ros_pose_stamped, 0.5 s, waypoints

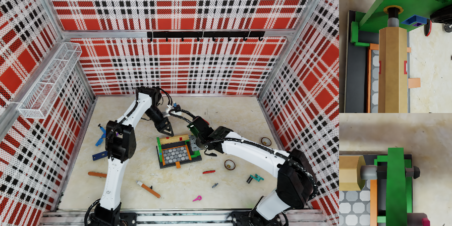R 313 -75 135, 49 10 -87, 20 -98 0, 12. L 366 55 151, -32 -60 -74, -84 -18 51, 53. Camera -121 64 886, 64 -1 -77, -1 -100 0
right_pose: {position: {x: 0.3129, y: -0.0751, z: 0.1349}, orientation: {x: -0.962, y: -0.095, z: -0.255, w: 0.024}}
right_gripper: {position: 0.0120}
left_pose: {position: {x: 0.3656, y: 0.0555, z: 0.1507}, orientation: {x: 0.766, y: -0.531, z: 0.043, w: 0.360}}
left_gripper: {position: 0.0528}

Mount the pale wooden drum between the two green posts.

right_gripper: {position: 0.0000}
left_pose: {position: {x: 0.3593, y: 0.1367, z: 0.1948}, orientation: {x: 0.926, y: -0.348, z: 0.027, w: 0.145}}
left_gripper: {position: 0.0535}
